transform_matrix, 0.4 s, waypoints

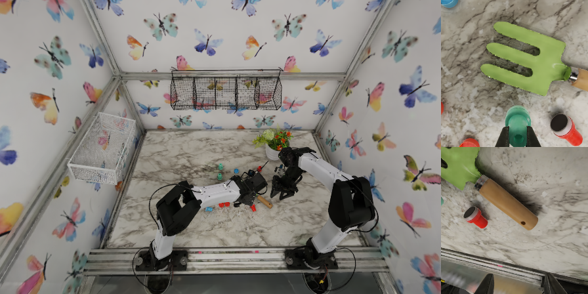R 233 -190 103, -28 30 -91, -14 -95 -27, 42. L 251 -47 66, 38 -15 -91, -41 -91 -3, 16. Camera -128 75 887, 64 -1 -77, -1 -100 1
right matrix: 0.951 -0.137 -0.277 0.233 -0.049 -0.952 0.302 -0.190 -0.305 -0.274 -0.912 0.103; gripper: 0.042
left matrix: 0.829 -0.414 0.377 0.251 -0.388 -0.910 -0.146 -0.047 0.403 -0.025 -0.915 0.066; gripper: 0.016

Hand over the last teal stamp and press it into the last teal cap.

left matrix: 0.778 -0.540 0.322 0.353 -0.504 -0.842 -0.195 -0.015 0.376 -0.011 -0.927 0.148; gripper: 0.000
